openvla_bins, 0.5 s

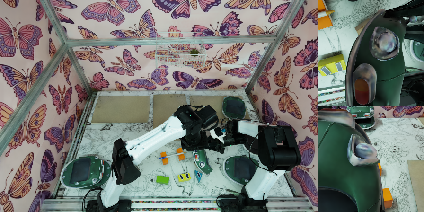R 214 190 810, -97 21 11, -9 -76 65, 20. L 163 186 712, 30 63 72, 96 -20 -22, 23. Camera 883, -2 -63 -77

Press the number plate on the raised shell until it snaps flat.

128 128 128 128 128 128 0 128 126 126 128 127 128 63
